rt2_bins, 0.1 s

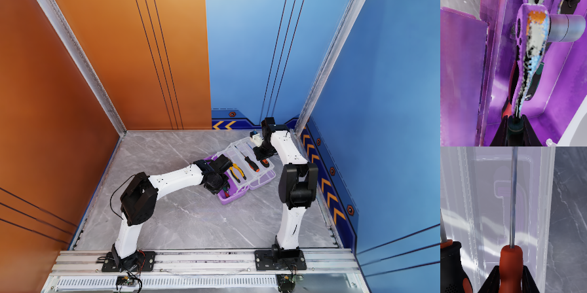R 430 -270 134, 20 9 -98, 44 -90 1, 24. L 306 -73 69, 24 -27 -93, 62 -70 36, 15. Camera -131 -65 883, 65 0 -76, -1 -100 0

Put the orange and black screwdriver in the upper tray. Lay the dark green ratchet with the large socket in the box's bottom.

0 128 128 128 128 128 128 255 129 125 125 129 126 119 255
